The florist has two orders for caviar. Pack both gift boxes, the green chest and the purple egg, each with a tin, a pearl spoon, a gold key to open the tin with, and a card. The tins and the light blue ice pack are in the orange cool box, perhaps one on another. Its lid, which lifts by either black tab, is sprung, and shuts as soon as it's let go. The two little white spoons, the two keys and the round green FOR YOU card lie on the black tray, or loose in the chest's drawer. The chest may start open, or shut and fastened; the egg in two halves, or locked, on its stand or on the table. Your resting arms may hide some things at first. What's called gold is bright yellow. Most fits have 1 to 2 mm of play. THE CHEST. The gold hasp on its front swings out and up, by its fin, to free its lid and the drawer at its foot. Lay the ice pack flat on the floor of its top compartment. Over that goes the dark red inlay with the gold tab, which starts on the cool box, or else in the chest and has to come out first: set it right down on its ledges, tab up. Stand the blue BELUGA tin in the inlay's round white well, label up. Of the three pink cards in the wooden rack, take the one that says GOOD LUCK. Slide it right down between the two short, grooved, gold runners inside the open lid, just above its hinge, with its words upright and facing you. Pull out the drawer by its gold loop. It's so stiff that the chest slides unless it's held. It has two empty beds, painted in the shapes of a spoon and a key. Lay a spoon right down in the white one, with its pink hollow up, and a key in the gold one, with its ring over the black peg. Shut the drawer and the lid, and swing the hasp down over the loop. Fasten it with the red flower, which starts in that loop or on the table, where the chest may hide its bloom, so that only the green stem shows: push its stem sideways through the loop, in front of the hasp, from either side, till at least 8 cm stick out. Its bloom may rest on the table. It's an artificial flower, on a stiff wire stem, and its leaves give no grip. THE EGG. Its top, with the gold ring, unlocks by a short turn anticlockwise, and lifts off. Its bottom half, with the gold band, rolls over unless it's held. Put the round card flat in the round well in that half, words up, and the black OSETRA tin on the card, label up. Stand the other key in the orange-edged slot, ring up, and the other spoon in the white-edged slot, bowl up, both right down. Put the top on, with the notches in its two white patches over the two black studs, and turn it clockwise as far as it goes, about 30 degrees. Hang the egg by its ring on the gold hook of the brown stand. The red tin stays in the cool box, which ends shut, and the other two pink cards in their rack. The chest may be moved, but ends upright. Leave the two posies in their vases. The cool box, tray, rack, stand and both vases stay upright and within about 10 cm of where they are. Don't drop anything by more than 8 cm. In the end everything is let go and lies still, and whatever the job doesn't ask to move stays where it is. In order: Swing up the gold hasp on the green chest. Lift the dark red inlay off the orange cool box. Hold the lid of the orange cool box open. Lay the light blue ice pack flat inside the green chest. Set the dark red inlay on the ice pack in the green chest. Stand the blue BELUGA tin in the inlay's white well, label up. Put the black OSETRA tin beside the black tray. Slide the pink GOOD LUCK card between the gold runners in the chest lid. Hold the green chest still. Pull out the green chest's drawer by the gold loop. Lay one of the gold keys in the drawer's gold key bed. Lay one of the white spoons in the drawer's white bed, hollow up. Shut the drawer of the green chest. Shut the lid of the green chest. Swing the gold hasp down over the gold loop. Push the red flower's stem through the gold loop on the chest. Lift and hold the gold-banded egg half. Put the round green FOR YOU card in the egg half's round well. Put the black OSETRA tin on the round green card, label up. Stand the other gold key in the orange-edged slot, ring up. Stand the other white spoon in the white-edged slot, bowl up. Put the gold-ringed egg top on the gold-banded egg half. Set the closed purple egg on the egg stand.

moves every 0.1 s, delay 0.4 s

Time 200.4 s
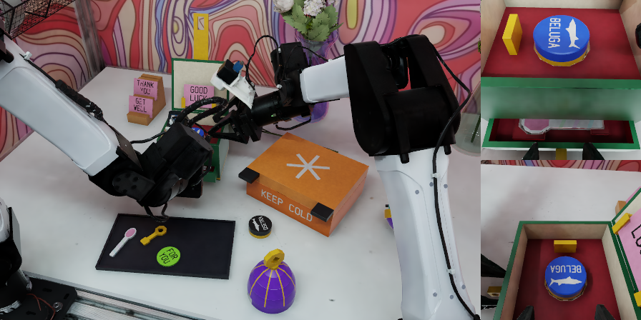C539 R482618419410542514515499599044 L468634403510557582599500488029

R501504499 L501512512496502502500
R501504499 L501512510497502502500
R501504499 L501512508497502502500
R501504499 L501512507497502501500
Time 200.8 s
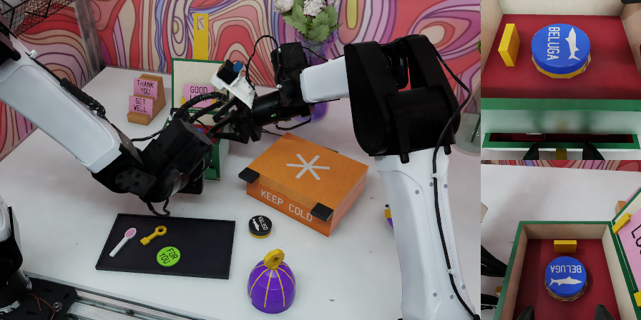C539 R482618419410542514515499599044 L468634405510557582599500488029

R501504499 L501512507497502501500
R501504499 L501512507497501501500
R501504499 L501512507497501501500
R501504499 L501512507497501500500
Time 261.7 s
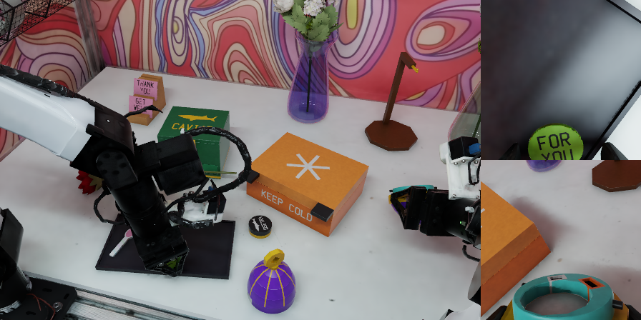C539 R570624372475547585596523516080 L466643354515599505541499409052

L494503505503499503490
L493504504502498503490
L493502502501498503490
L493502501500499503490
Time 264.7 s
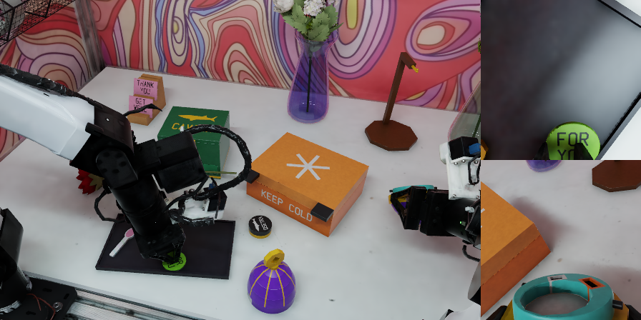C539 R570624372475547585596523516080 L466642356513599508542502409038

L513482499504473494500
L518479503505472492500
L519478504506472492500
L519478504506472492500
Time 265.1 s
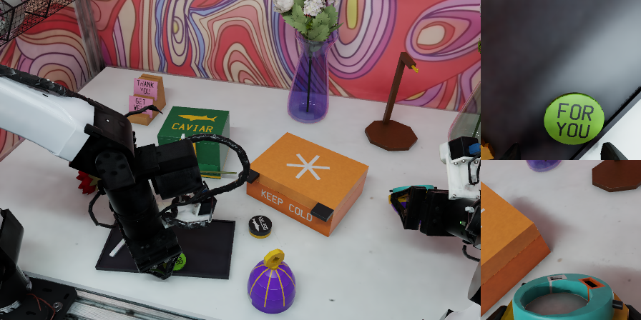C539 R570624372475547585596523516080 L460642351504600505556502417055

L518478504507472492500
L517479504507472493500
L517480503507473493500
L518481503506473493500
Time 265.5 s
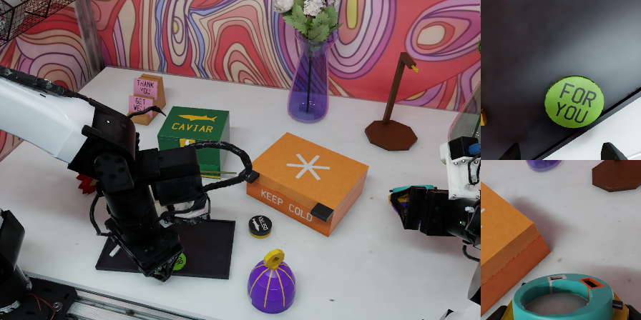C539 R570624372475547585596523516080 L460640349502600506574503433055

L517484504506480493500
L516486507506487493500
L515488508506493493500
L516488508505496493500
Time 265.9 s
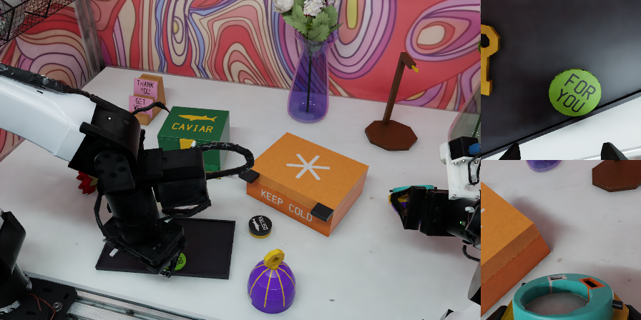C539 R570624372475547585596523516080 L460637347499600509589505455055

L517488507505498492500
L517488507505498492500
L516489507505499493500
L513492505504499494500
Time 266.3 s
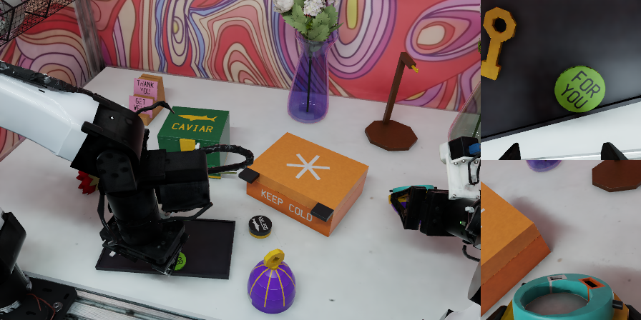C539 R570624372475547585596523516080 L460637347498600509592505461055

L509495503502500495500
L505497501501500497500
L502498500
hold
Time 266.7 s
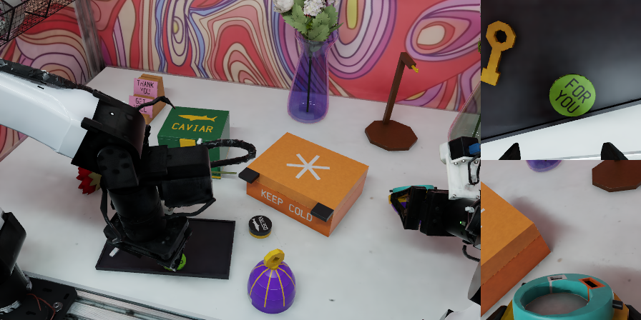C539 R570624372475547585596523516080 L463634348502599513593503463055

hold
hold
hold
hold
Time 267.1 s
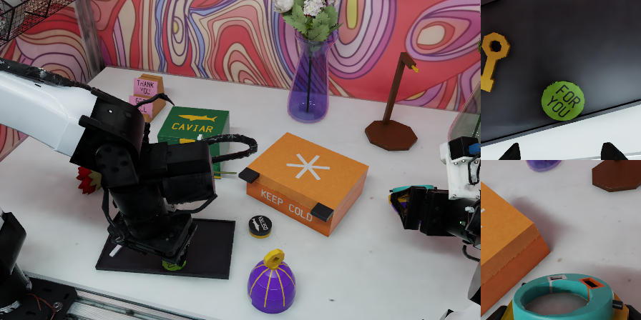C539 R570624372475547585596523516080 L464634349505599514593501463055

L503504506500496500500
L506508511500491500500
L506508511500491500500
L504513511500493501500
L503514509500496500500
L502513507500497501500
L498516506500498502500
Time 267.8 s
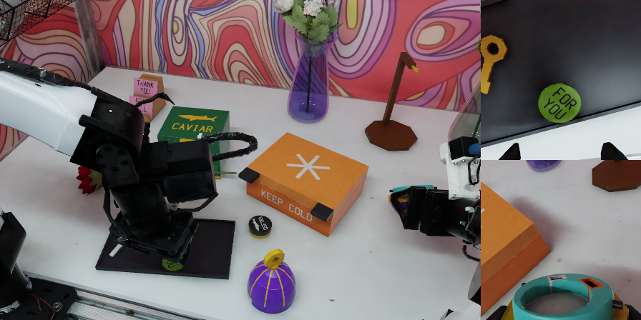C539 R570624372475547585596523516080 L465635350505599514594500467055

L495518505500498503500
L494517504499498504500
L494517504499499504500
L495517504499499504500
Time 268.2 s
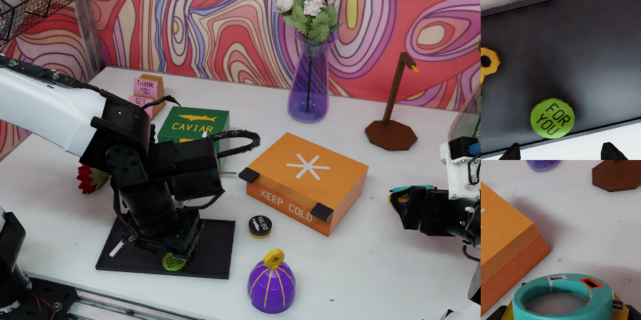C539 R570624372475547585596523516080 L468636351508599515595497469055

L494515504499499504500
L492515503499499504500
L491514503499499504500
L491513502499500504500
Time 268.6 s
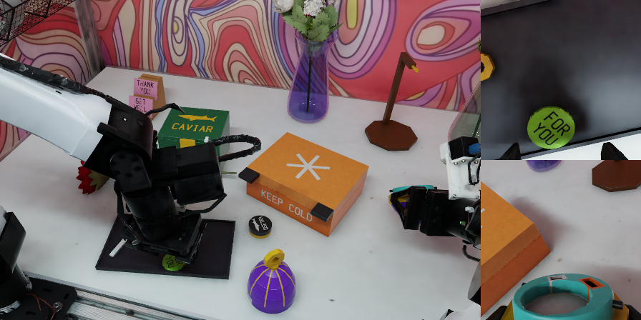C539 R570624372475547585596523516080 L468639352507599515595497470055

L492511502499500504500
L492510502499500504500
L492510502499500505500
L492510502499500505500
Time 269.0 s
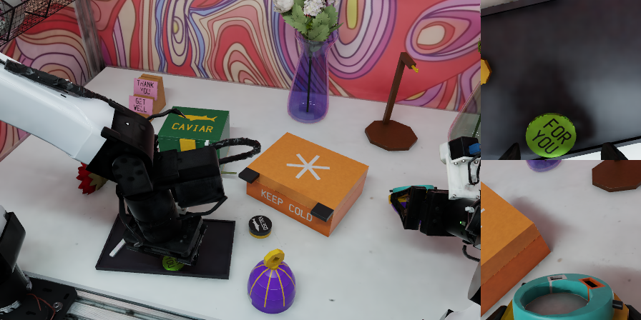C539 R570624372475547585596523516080 L468640352507599515596497471055

L492509501499500504500
L495505500
L498502500
hold
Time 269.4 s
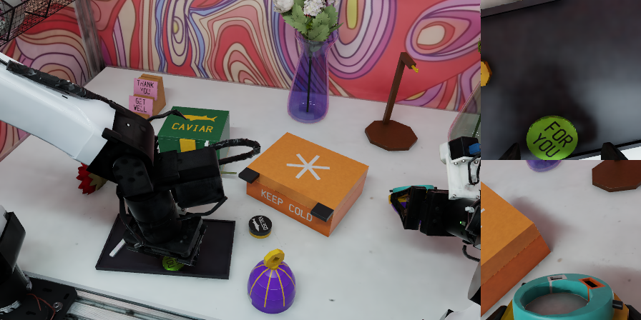C539 R570624372475547585596523516080 L467642353505599514596499471055

hold
L501500499500500500495
L501500499500500500495
L501500499500500500490
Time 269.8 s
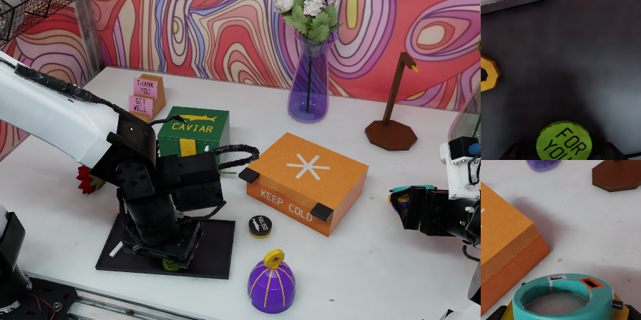C539 R570624372475547585596523516080 L466642353503599514596501471055

L501499499500500500490
L501499499500500499490
L501499499500500499490
L501499499500500500490
